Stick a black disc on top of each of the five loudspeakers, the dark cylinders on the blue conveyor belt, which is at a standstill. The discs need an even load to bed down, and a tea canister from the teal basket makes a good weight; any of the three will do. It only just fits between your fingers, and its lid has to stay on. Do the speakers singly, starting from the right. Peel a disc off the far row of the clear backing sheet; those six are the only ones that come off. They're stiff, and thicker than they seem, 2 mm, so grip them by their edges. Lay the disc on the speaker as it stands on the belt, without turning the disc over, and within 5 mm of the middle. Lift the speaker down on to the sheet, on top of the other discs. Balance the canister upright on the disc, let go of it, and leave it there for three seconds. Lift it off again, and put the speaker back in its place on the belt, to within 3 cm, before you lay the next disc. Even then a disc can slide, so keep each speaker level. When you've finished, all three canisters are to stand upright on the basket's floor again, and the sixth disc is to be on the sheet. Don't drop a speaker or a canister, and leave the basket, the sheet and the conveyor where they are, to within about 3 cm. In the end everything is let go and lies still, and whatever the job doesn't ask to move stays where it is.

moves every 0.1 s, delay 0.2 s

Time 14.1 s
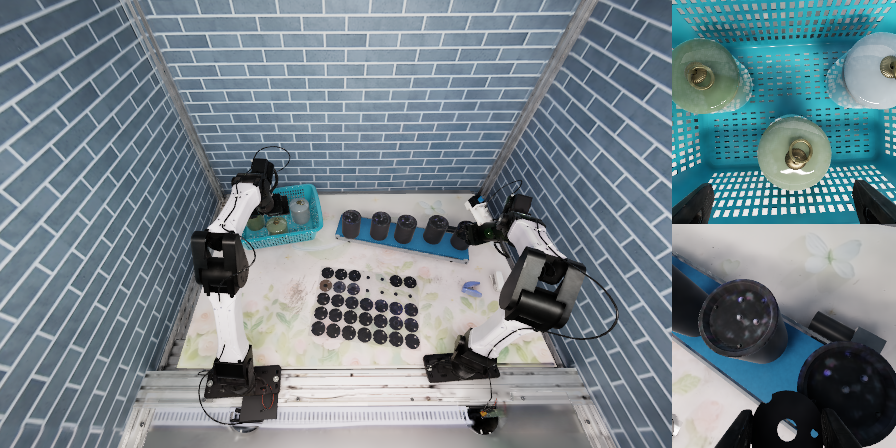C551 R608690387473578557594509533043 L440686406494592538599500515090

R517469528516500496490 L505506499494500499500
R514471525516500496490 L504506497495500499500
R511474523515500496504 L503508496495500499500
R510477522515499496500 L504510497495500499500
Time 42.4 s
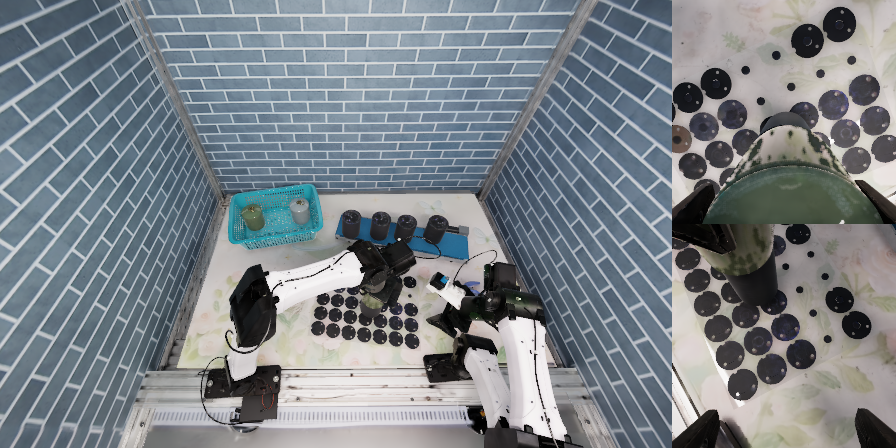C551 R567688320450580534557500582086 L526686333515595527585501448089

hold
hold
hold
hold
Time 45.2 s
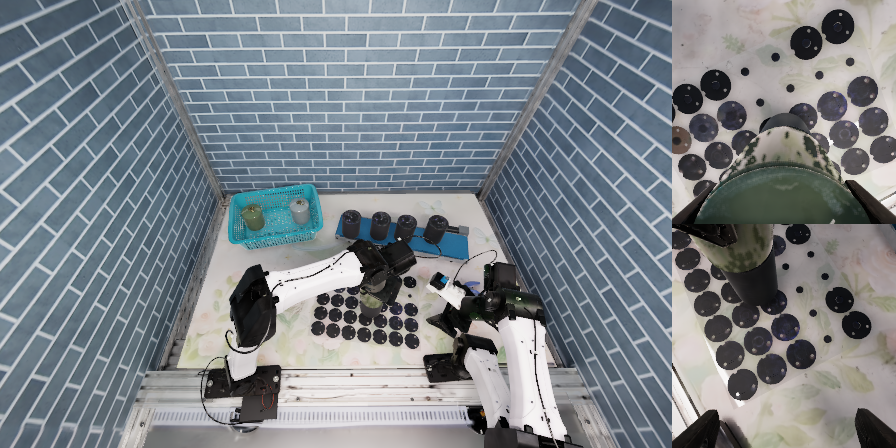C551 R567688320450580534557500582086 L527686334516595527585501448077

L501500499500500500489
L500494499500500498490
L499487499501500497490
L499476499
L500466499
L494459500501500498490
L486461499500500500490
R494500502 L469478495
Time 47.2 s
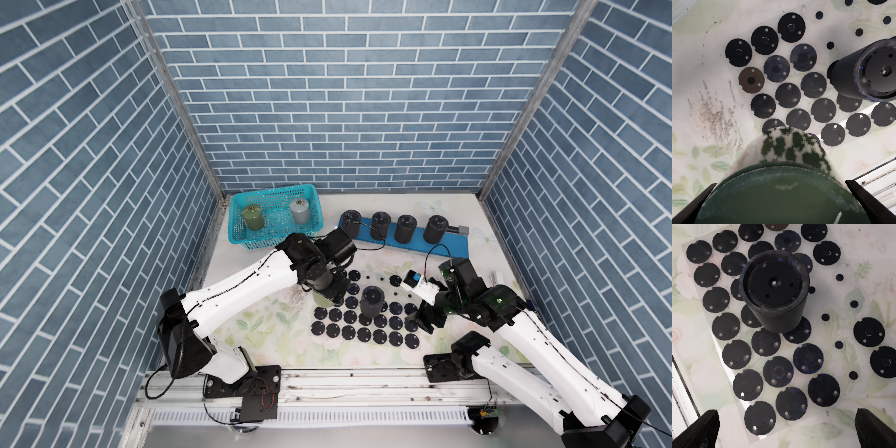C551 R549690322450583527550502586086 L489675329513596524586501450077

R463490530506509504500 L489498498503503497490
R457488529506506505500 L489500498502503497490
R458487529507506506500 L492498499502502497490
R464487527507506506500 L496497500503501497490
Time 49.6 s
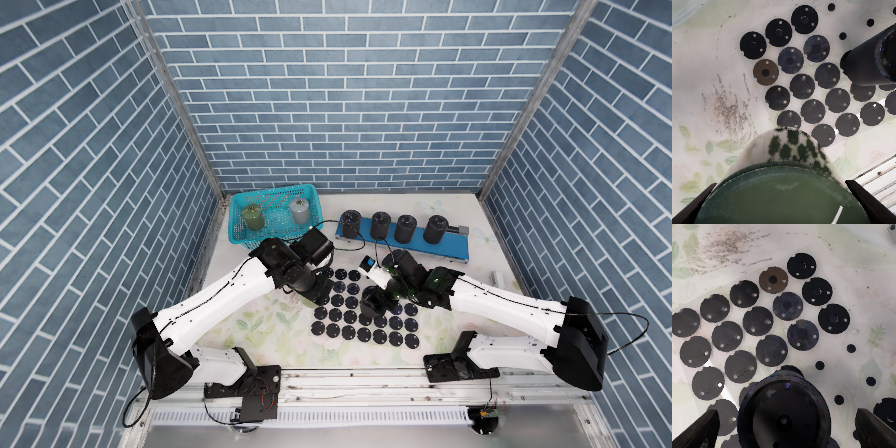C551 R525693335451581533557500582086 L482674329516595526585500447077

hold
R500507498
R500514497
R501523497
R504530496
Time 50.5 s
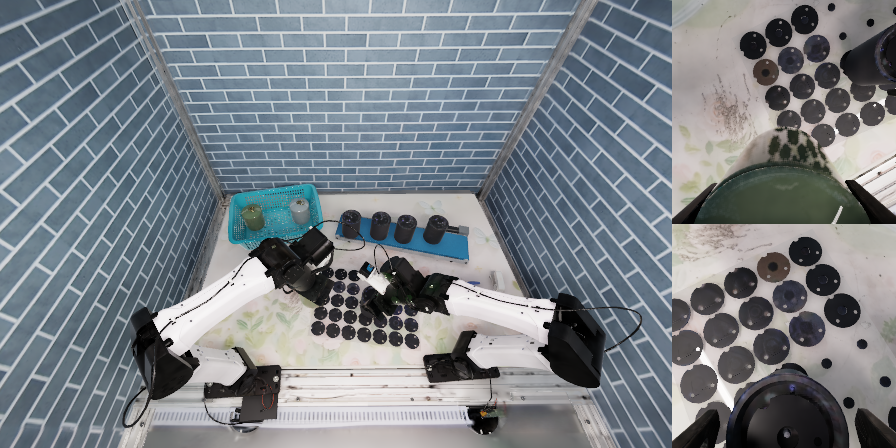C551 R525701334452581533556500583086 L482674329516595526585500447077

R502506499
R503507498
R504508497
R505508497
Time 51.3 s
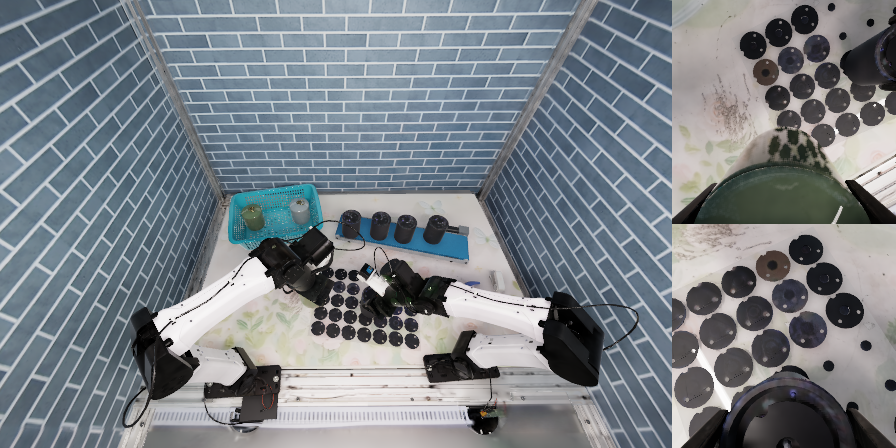C551 R525702335451580533557500582069 L482674329516595526585500447077

R502502499500500499489
R502502499500500499489
R501495499501500501490
R501487500502500503490
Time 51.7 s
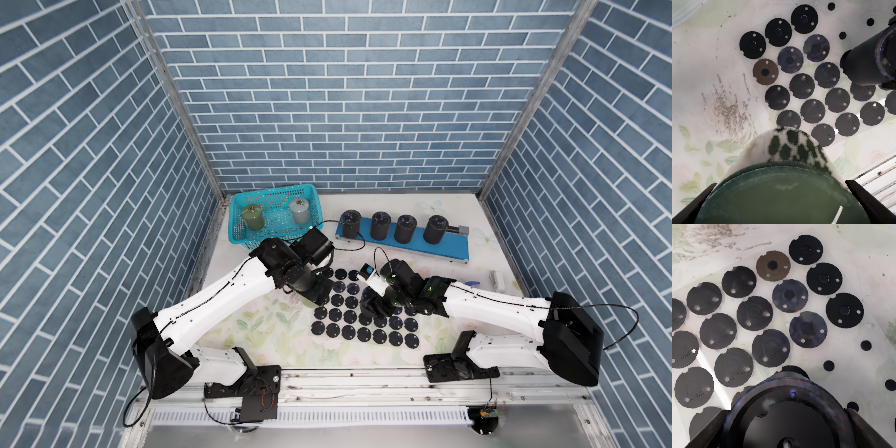C551 R525702335451580534557500582069 L482675329516595526585500447077

R501475500501500502490
R500463500
R500451504501500501490
R500442509502501502490
R513449516502503503490
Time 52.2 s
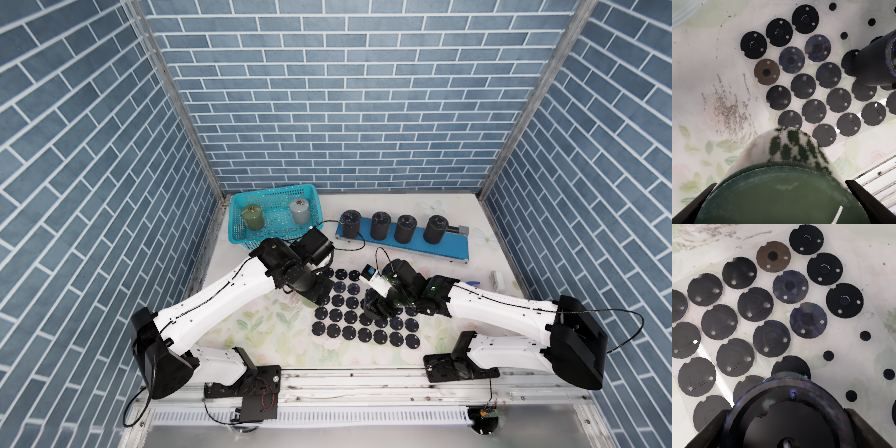C551 R527698333453583531557501582069 L482675329516595526585500447077

R527462520502505503490
R532475518502504502490
R531479516502502502490
R528479517502500503490
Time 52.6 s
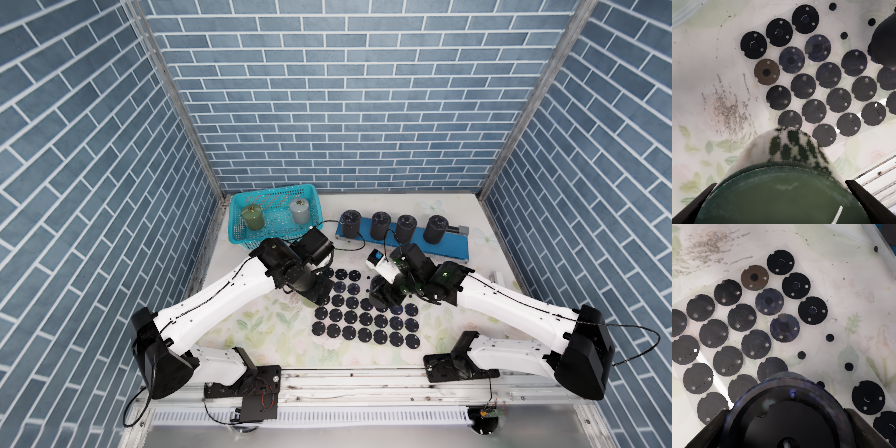C551 R535689339457583536564500577069 L482675329516595526585500447077

R530478521503501504490
R518477515504498505490
R516474515506497505490
R518473518506497506490
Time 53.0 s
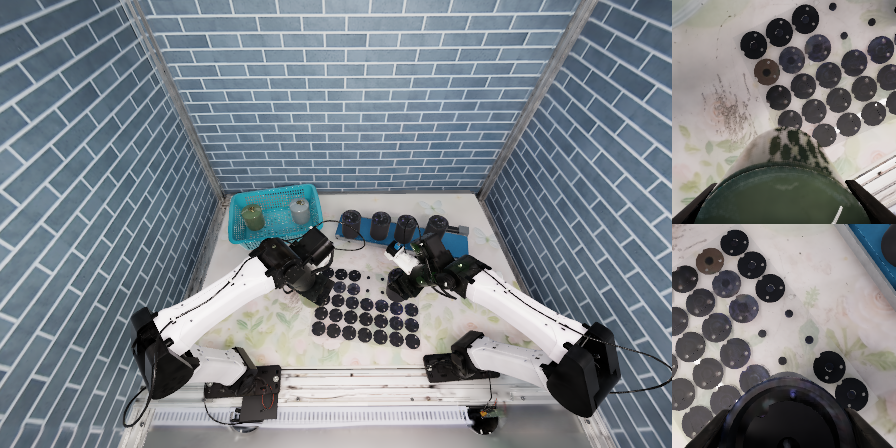C551 R548690345462585537571501570069 L482675329516595526585500447077

R525472523507499506490
R517474519507498505490
R515475518507497505490
R518477519506497505490
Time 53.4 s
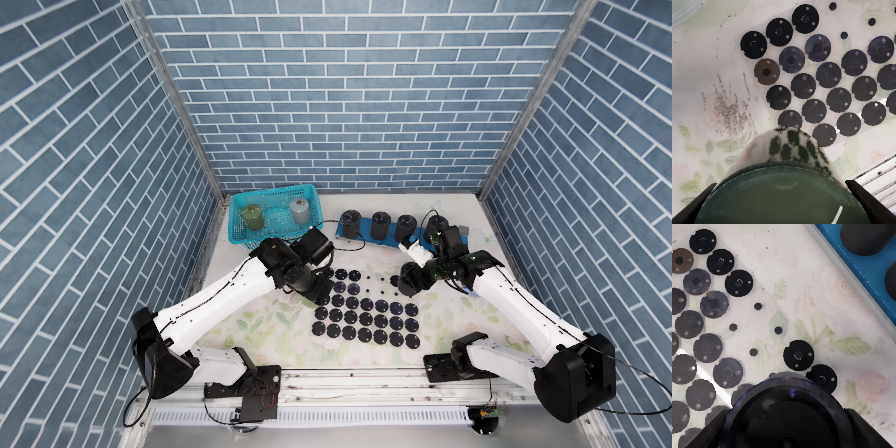C551 R558688350464584540575501566069 L482675329516595526585500447077

R527477524505500505490
R518477520506498504490
R516477519507497504490
R518478520507497504490
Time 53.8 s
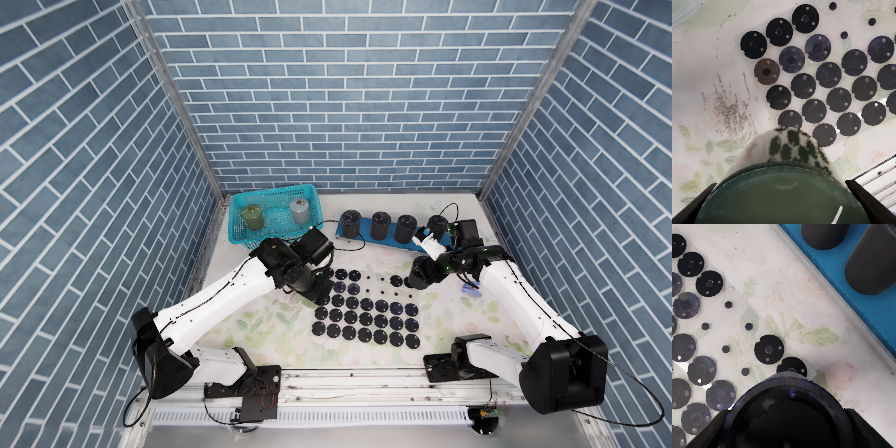C551 R567687355466584541579502561069 L482675329516595526585500447077

R527477525506499504490
R519478521507498503490
R518477521507497503490
R521478521507498503490
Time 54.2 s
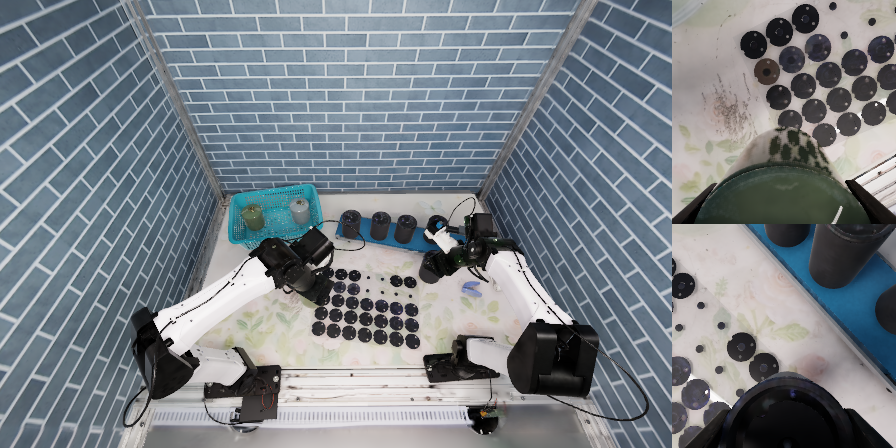C551 R577687360468584543582502558069 L482675329516595526585500447077

R528477527507500504490
R521478522507499503490
R519479522507499503490
R521479524507500503490
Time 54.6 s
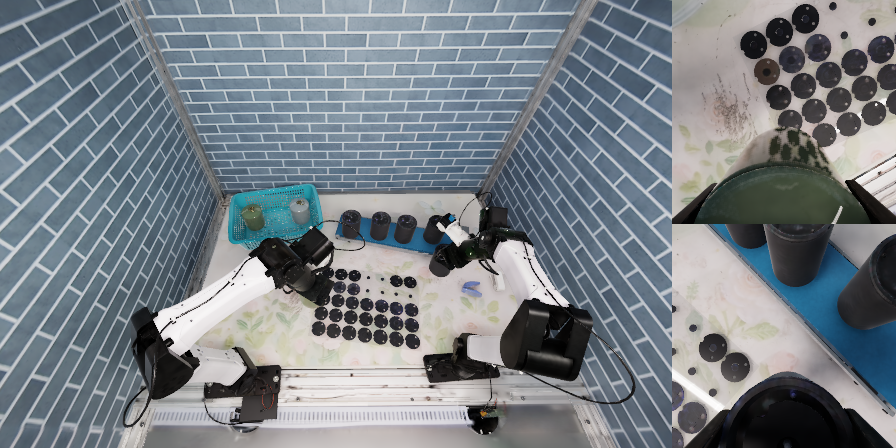C551 R586686365470584544584502554069 L482675329516595526585500447077

R528479529507502504490
R521480524507501503490
R519480526507501503490
R520481530508502502490
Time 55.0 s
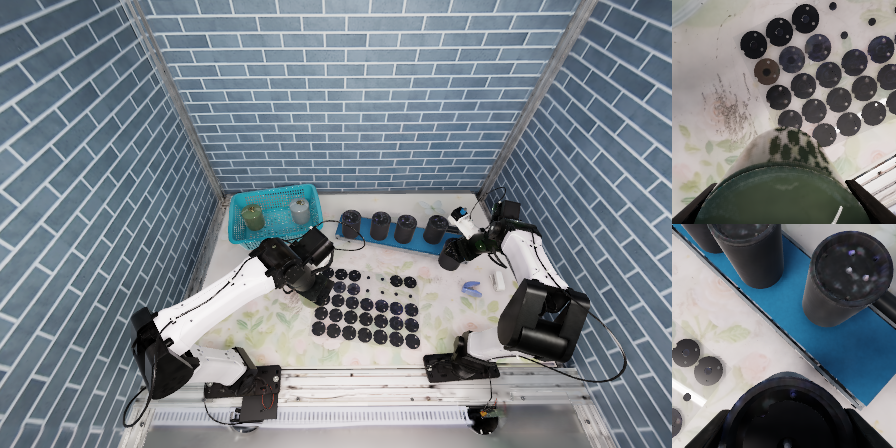C551 R595686371472584546587503549069 L482675329516595526585500447077

R527481537508504502490
R521482530508503502490
R521482533508504502490
R521483537508506501490
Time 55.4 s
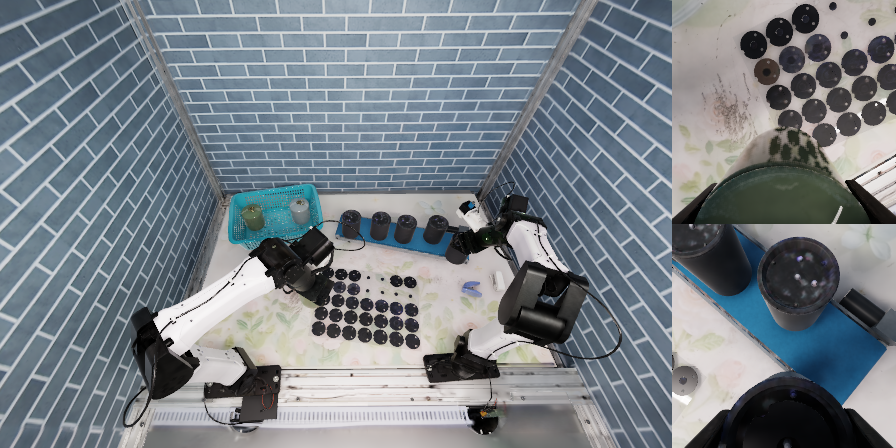C551 R602687378474584547590503544069 L482675329516595526585500447077

R524484542508508501490
R522484536507508501490
R519489529507507501490
R516492525507506500490
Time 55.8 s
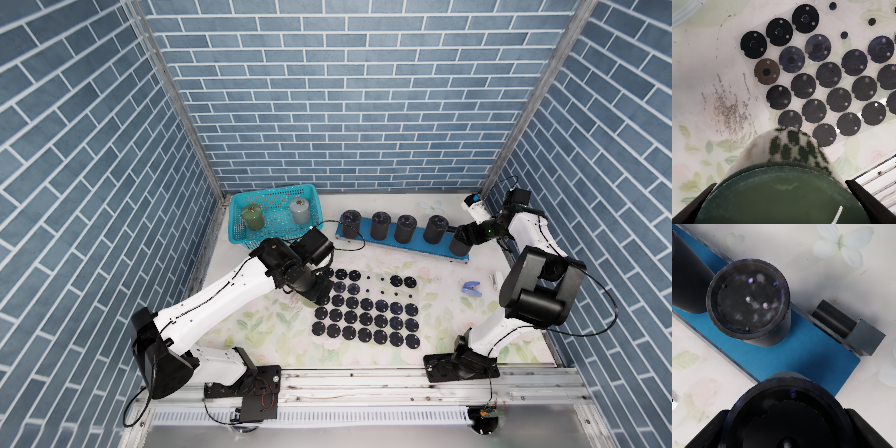C551 R608688387476584549592503539069 L482675329516595526585500447077

R515494523507505500490
R514494522507504500490
R513492520507504500490
R511489518507503500490
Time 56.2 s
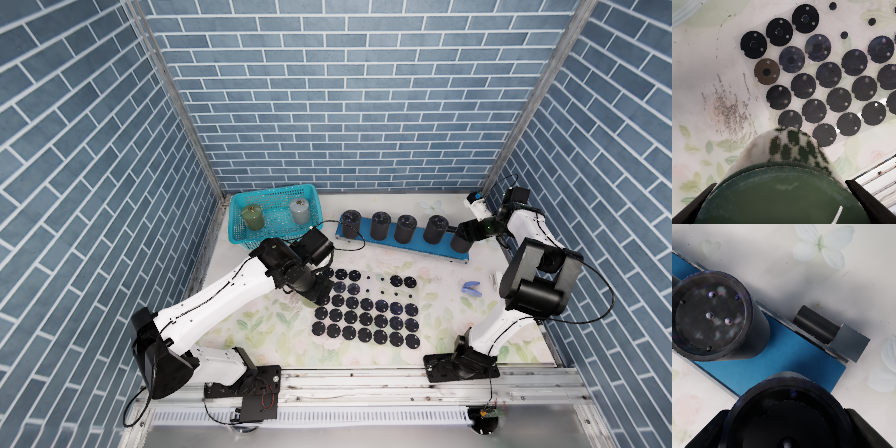C551 R610691390478584550594504534069 L482675329516595526585500447077

R509489515507502500490
R508491513506501500490
R507493512506501500490
R506496511506501500490
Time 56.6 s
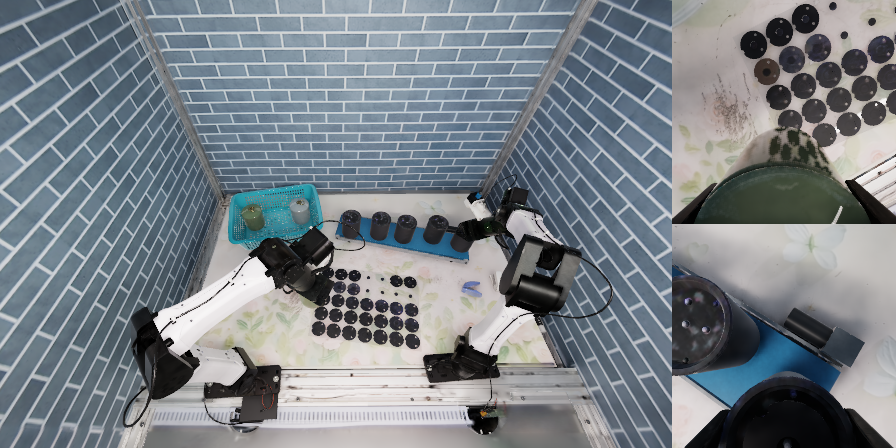C551 R612692392480583552595503533069 L482675329516595526585500447077

R506496509505501500490
R505494508505500500490
R505492508505500500490
R504490508505500501490
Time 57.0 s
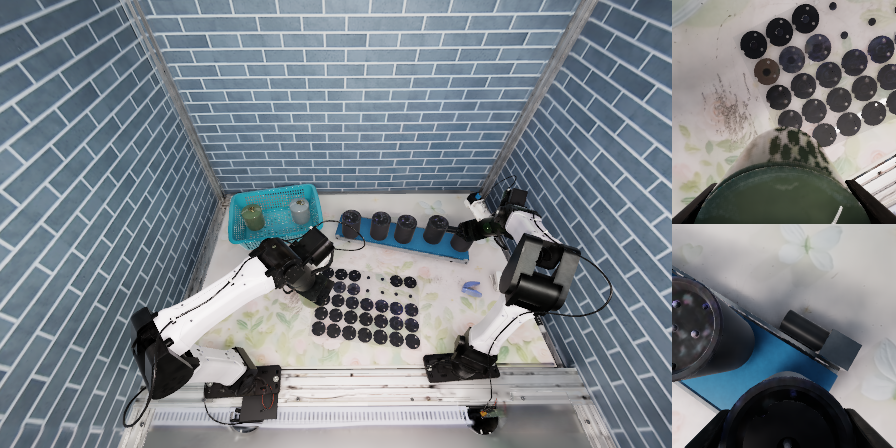C551 R612694393480583552595502532069 L482675329516595526585500447077

R504491507504500501490
R504491507504500501490
R503491507504500501490
R501490507504499501490
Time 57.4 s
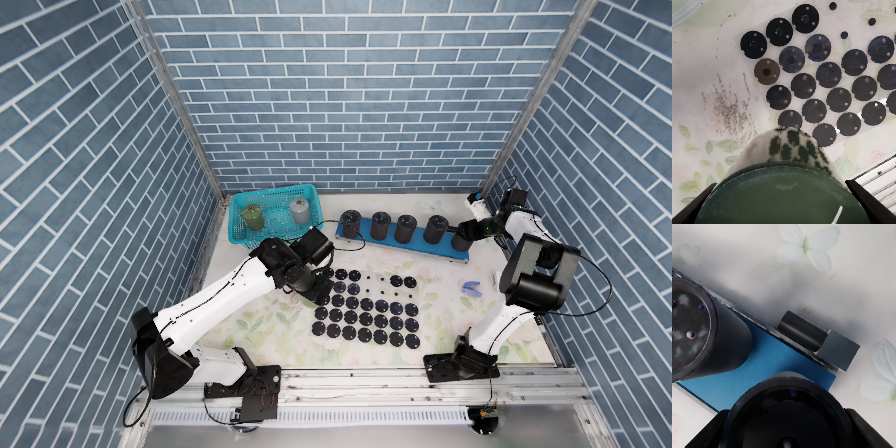C551 R613694393481583553595502531069 L482675329516595526585500447077

R500490506504499501490
R499492505503499501490
R499494504
R499497502
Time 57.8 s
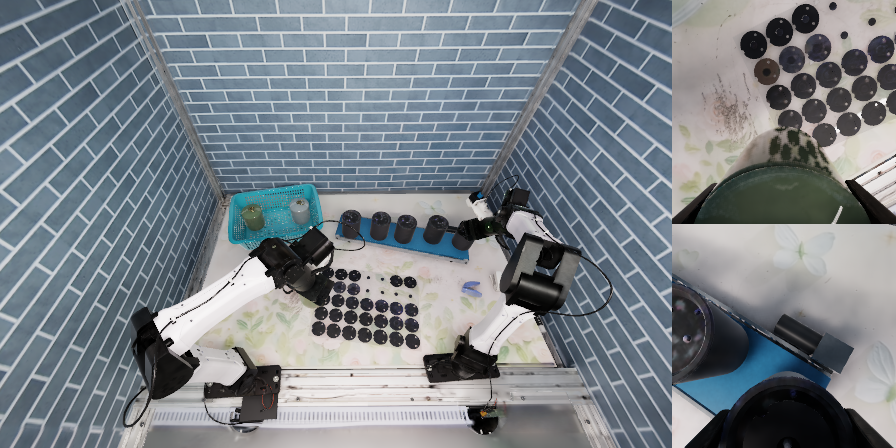C551 R614693395481581555595501532069 L482675329516595526585500447077

hold
hold
hold
hold
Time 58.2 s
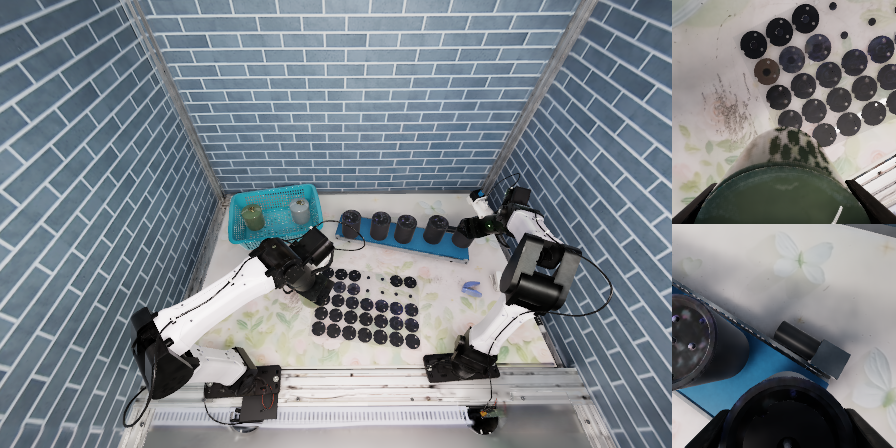C551 R614692395480580556595501532069 L482675329516595526585500447077

hold
R500504499
R500507499
R500510499
R500511499
R499514497
R498516496
R498516495
R498513496
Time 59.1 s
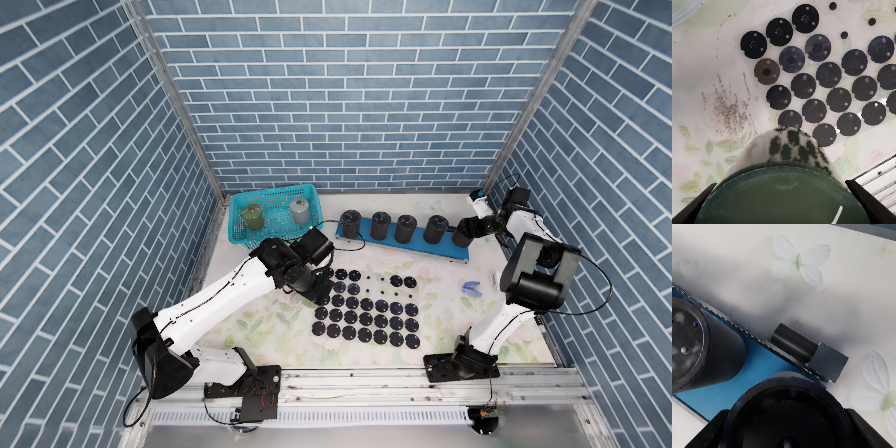C551 R614693396480580557595501532069 L482675329516595526585500447077

R499510497
R499508497
R498508496
R498508496
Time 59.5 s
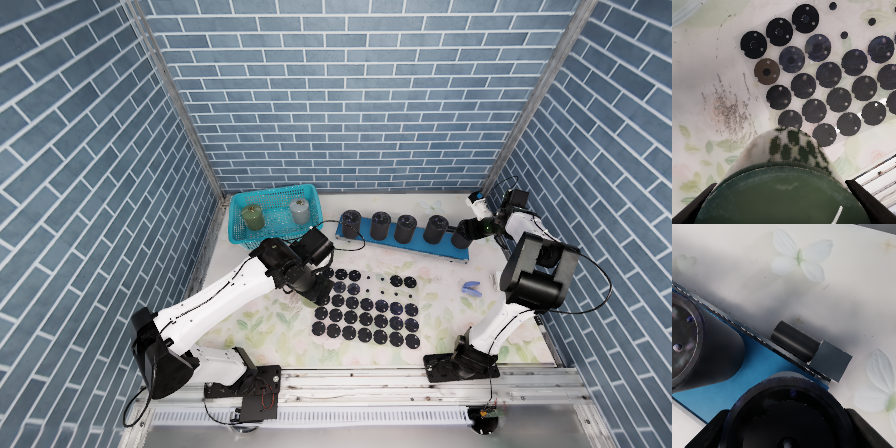C551 R614694396480580557595501532069 L482675329516595526585500447077

R498508496
R498507496
R499504497
R500502499
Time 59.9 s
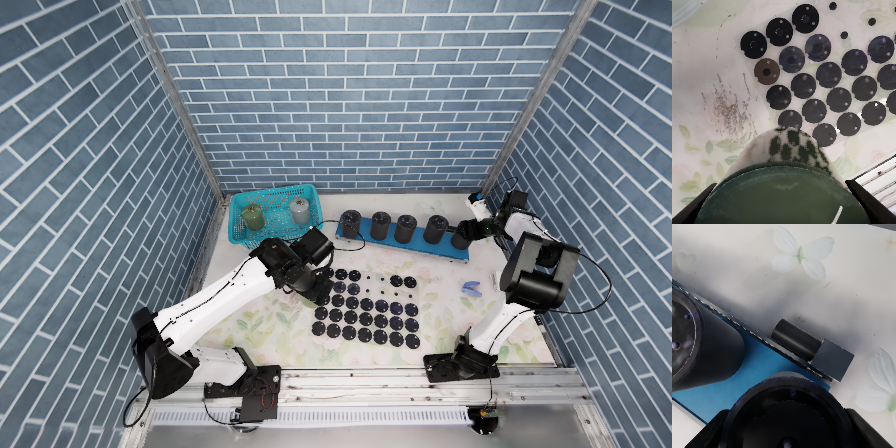C551 R614696395480580556595501532069 L482675329516595526585500447077

R500502499
R499502498
R500501499
R499502498
R499501498
R499501498
R500501498
R500502498
R499501498
R499501498499500500514
R500501498499500500511
R500501499499500500508
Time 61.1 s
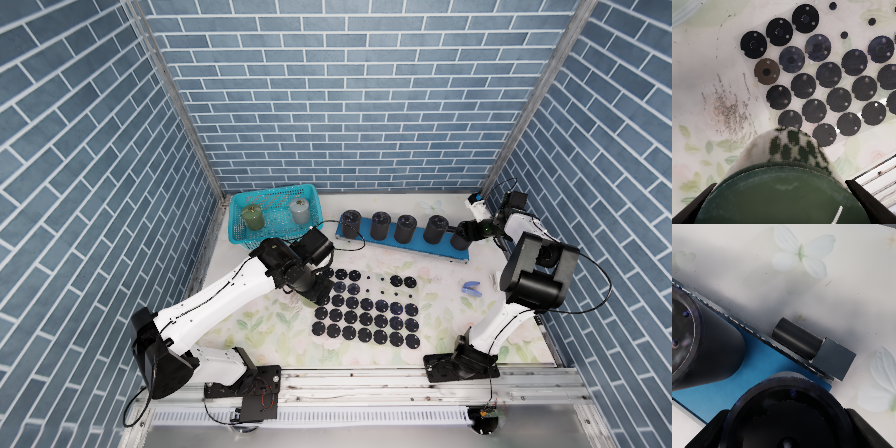C551 R614696396480580556595501532071 L482675329516595526585500447077

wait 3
R500487499503500499500
R500476498506500497500
R498455497511500495500
R497437495516499493500
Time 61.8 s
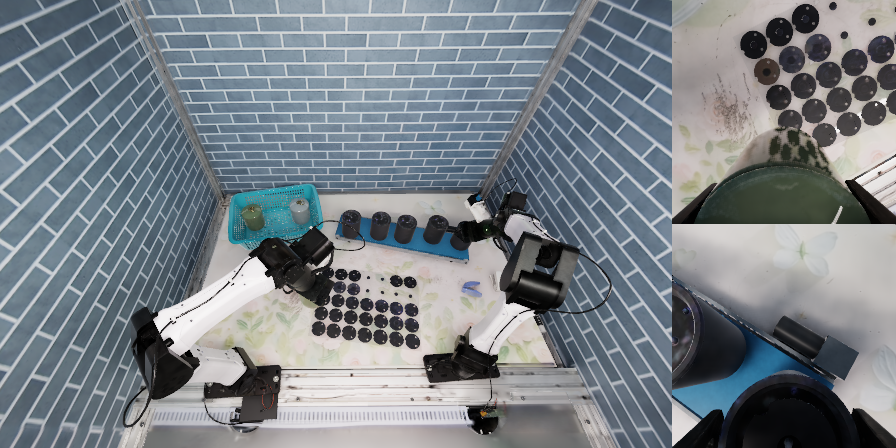C551 R613696395480580556595501532080 L482675329516595526585500447077

R485445487514494495500
R474463479510488498500
R469484477504485500500
R465498474500482501500
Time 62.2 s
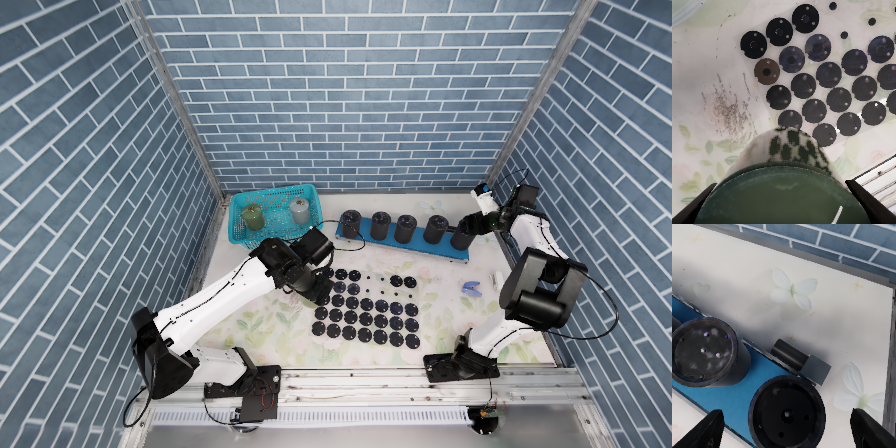C551 R611677393483571569594490534080 L482675329516595526585500447077

R461502473499480502500
R460501474499480502500
R458500473500479502500
R457499472500478502500
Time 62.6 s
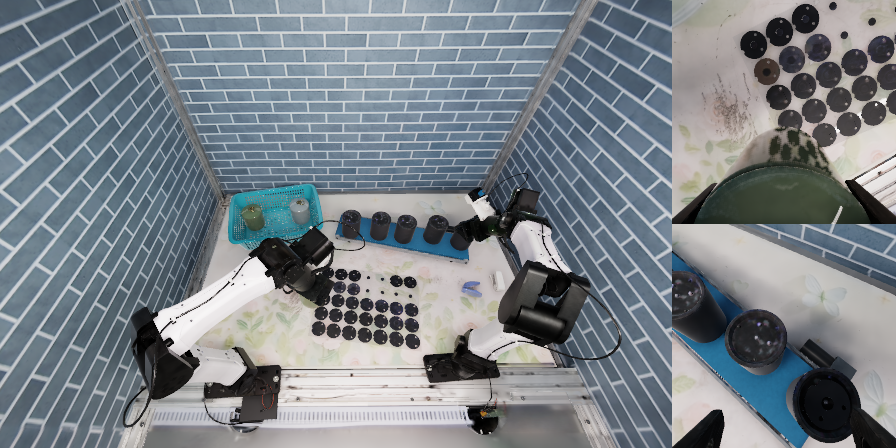C551 R602677385470571564587493548080 L482675329516595526585500447077

R459501472500479502500
R459502471500479502500
R458505470499479503500
R460506471499480503500
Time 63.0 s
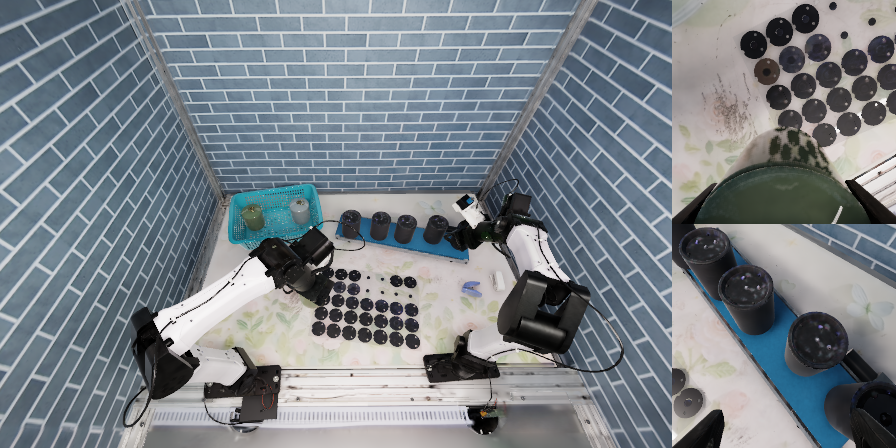C551 R591678378457570557577495564080 L482675329516595526585500447077

R461509471499480503500
R461513470499480502500
R461515470499480502500
R465521473499481502474
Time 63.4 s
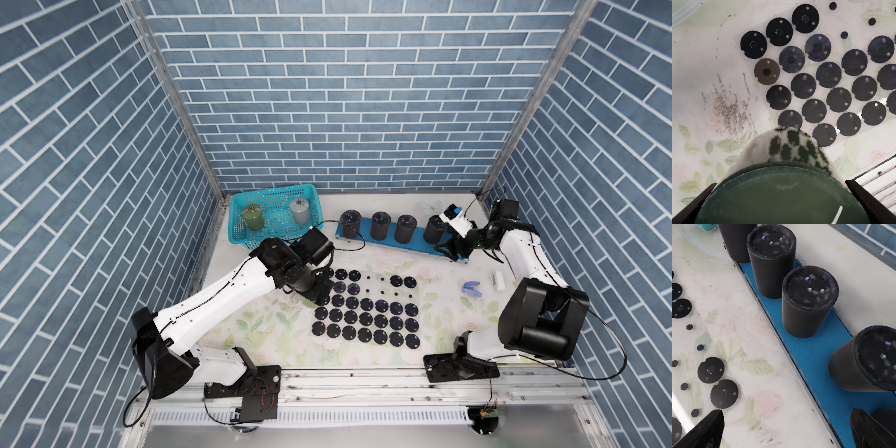C551 R579681371446570547564498577080 L482675329516595526585500447077

R469526476500483502474
R472531478500484502486
R479521486502488502500
R483523491503490501500
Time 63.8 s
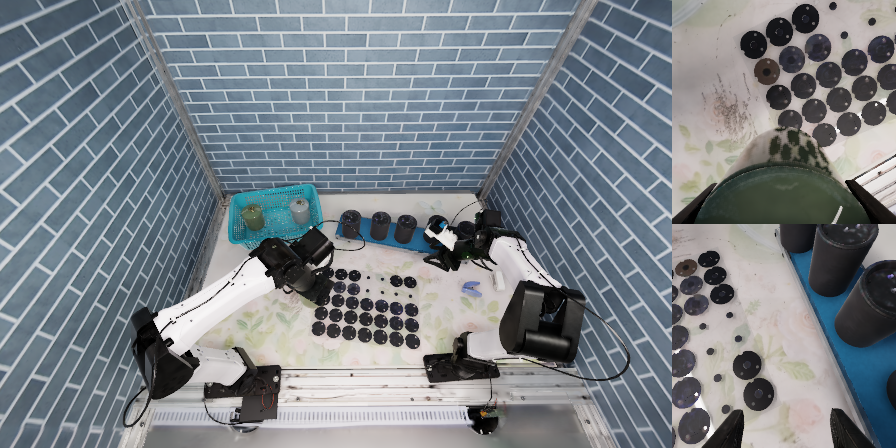C551 R569690362438571534550502587054 L482675329516595526585500447077

R484528493503491501500
R483535491501490501500
R485536493501491502500
R489531497503493502500
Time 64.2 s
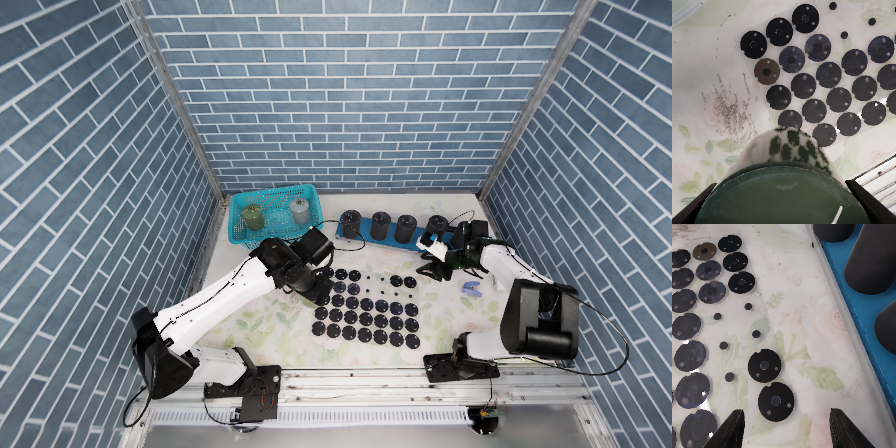C551 R565699358435570528542503591054 L482675329516595526585500447077

R491522499504495501500
R493518501504496501500
R494516502503496501500
R496517501502497501500
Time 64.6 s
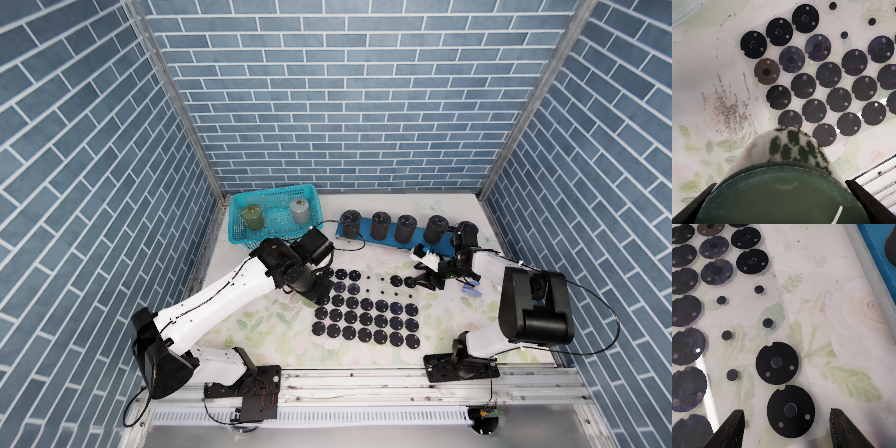C551 R562708357433570525538503592054 L482675329516595526585500447077

R496515498501497501500
R496510498502497501500
R496508498501497501500
R495509498
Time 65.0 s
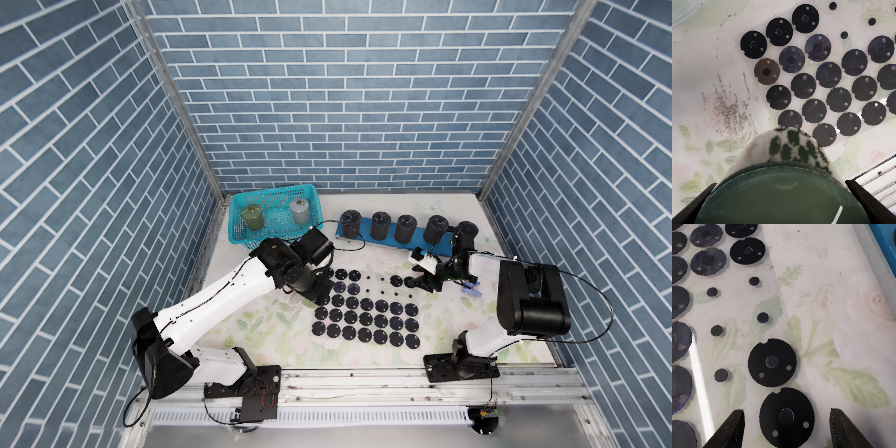C551 R562712357433570526538502593054 L482675329516595526585500447077

R495511497
R495512495
R496510495
R496507496
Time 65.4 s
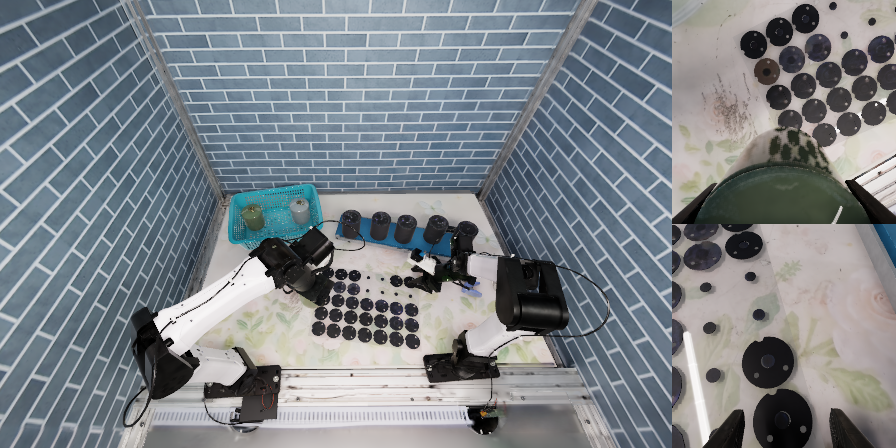C551 R562715358433570526537502593054 L482675329516595526585500447077

R496504497
R496503496
R496503495
R496503495
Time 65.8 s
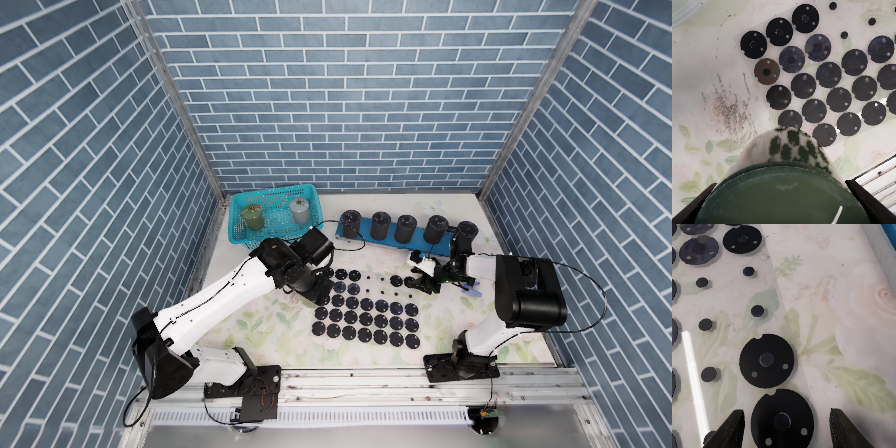C551 R562716358433570526537501593054 L482675329516595526585500447077

R496503494
R496502495
R497501496
R498500498
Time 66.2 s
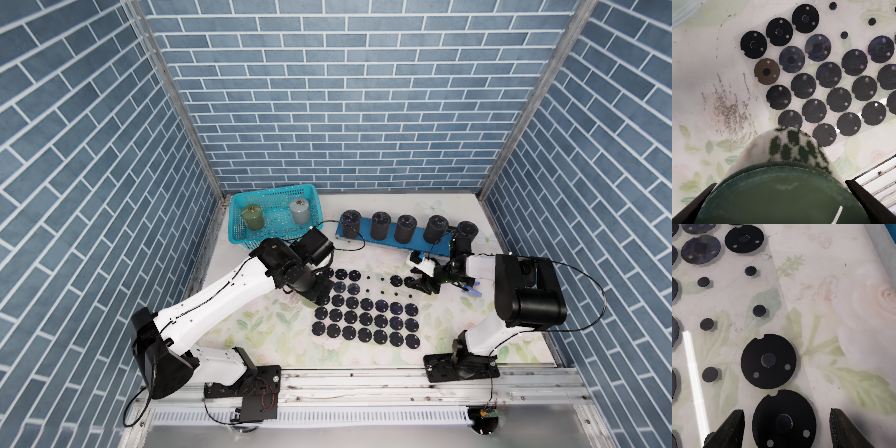C551 R562716357432569525536502593054 L482675329516595526585500447077

hold
hold
hold
hold
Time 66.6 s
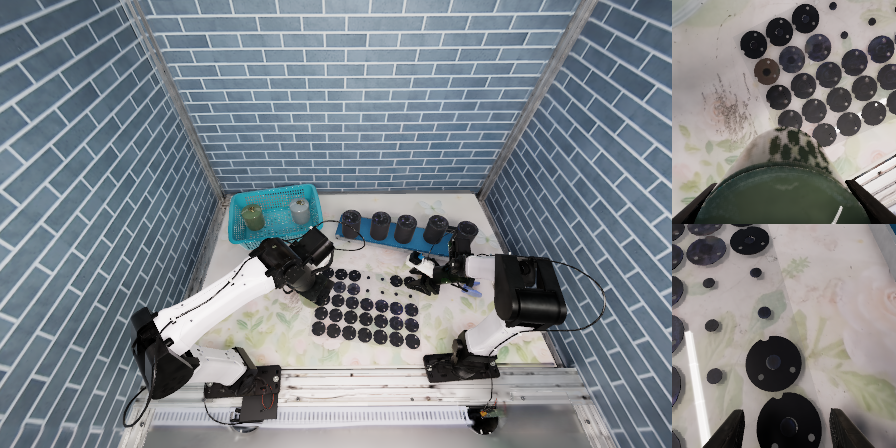C551 R561716357432569524535502594054 L482675329516595526585500447077

R501504500
R502506500
R502508500
R503506502
R503505504
R503506504
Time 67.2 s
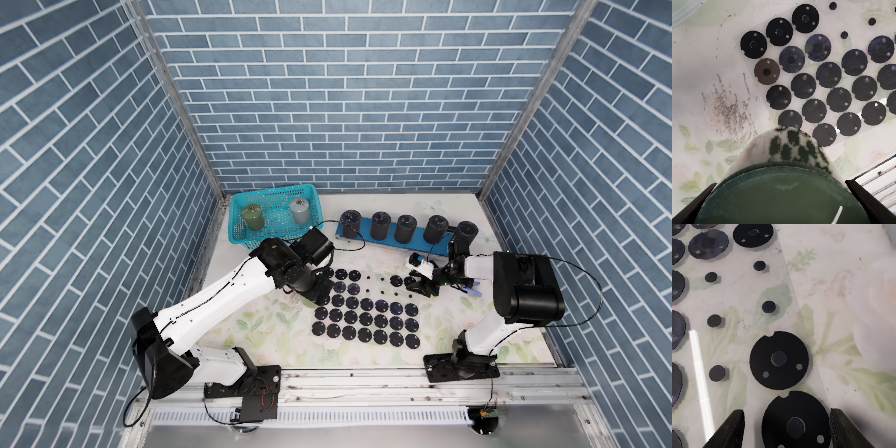C551 R561719356431569522535504594054 L482675329516595526585500447077

R502504504
R503503503
R504503502
R504503501
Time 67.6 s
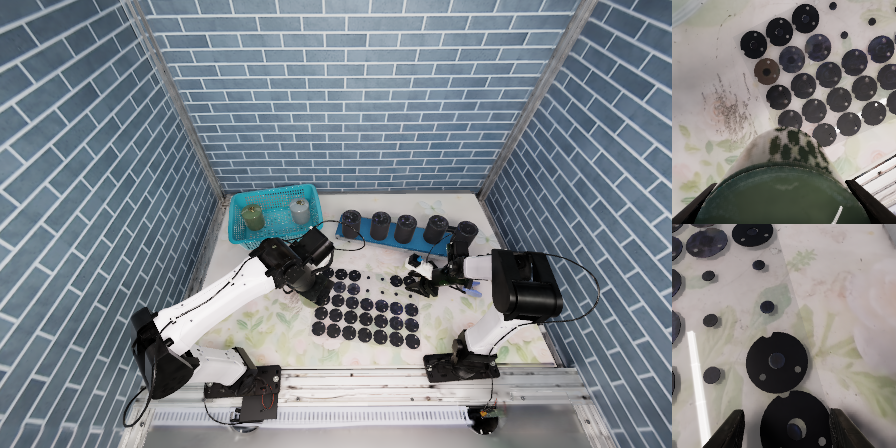C551 R561719356430568523534502594054 L482675329516595526585500447077

R504503501
R504503501
R503503501
R503503500
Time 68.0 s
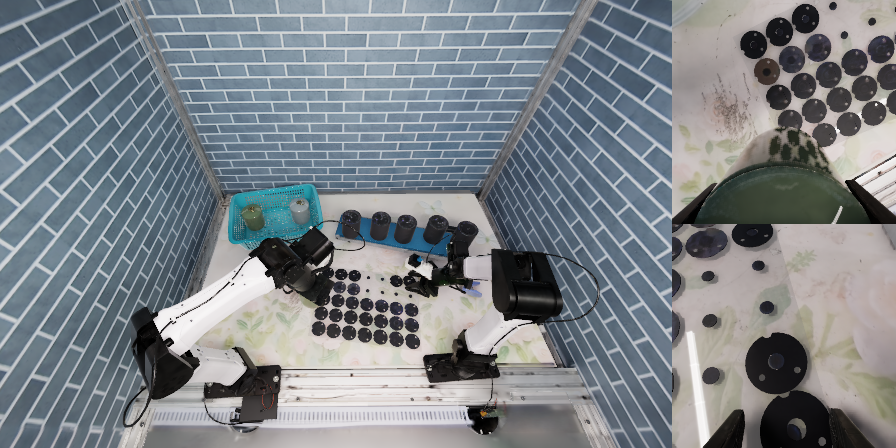C551 R561719356430568523534502594054 L482675329516595526585500447077

R503503500
R503502500
R503502500
R503502500
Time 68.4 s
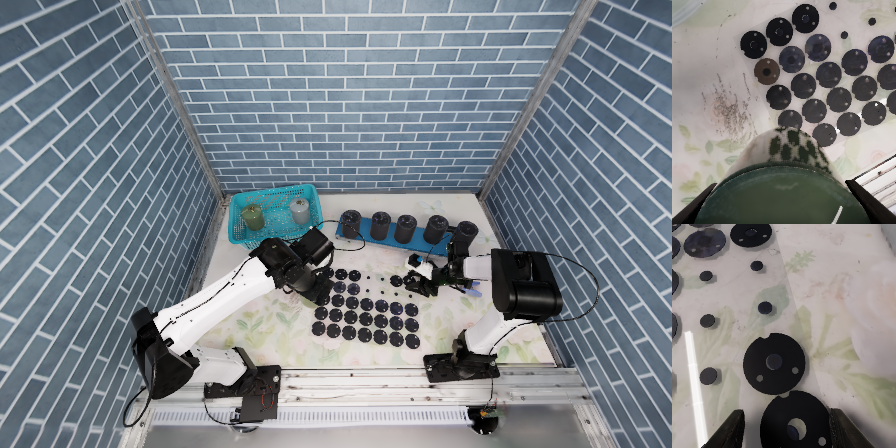C551 R561720357430568524534501594054 L482675329516595526585500447077

R503502500
R502502500
R502502499
R501502499
R501502499
R501502499
hold
R501494502503501499500
R501487505507501499500
R502484505504501499500
R501481505501500501500
R499484506
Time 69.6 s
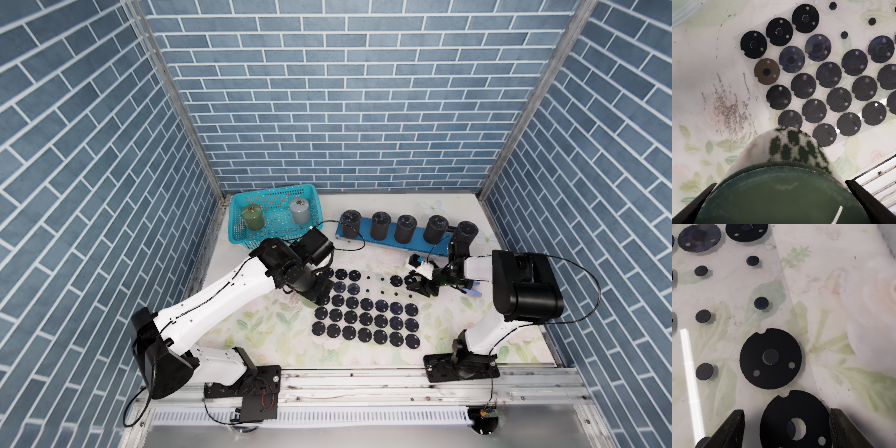C551 R562720357433570526535499594054 L482675329516595526585500447077

R498487507501499504500
R496491506502499504500
R495491507502498504500
R495489509504498504500
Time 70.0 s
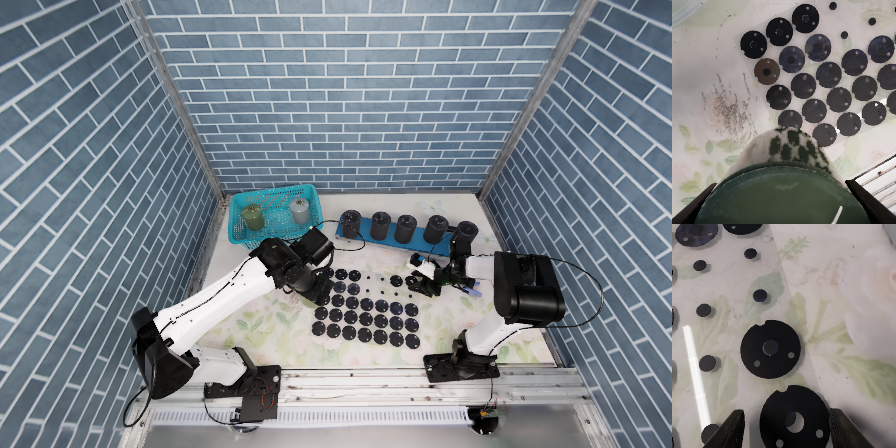C551 R563719356434572523536503593054 L482675329516595526585500447077

R495489508504498504500
R495489507504498504500
R495489507504498504500
R495489507504498504500
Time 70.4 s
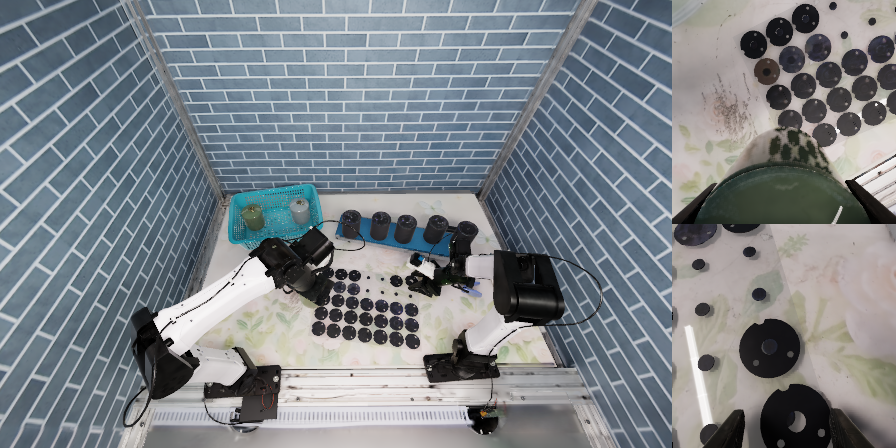C551 R563719356434572523536503593054 L482675329516595526585500447077

R495489507504498504500
R495490505503498504500
R495493503502499504500
R496495501502499503500
R498497500
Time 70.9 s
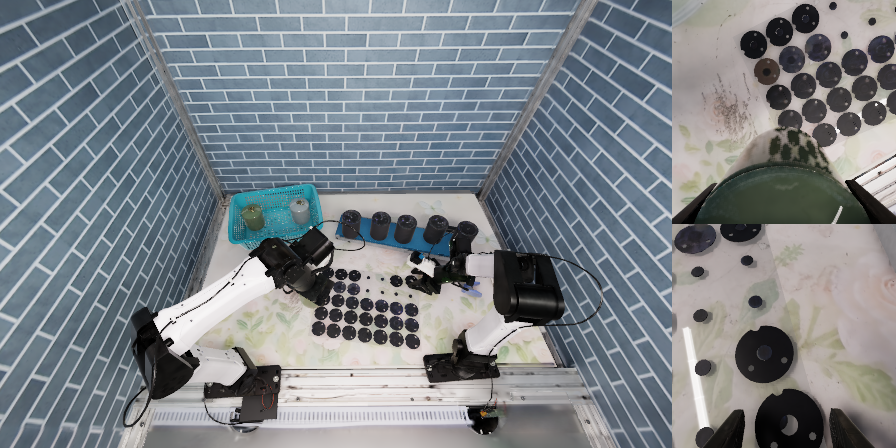C551 R563718358433570524536502593054 L482675329516595526585500447077

R499498500
hold
hold
hold
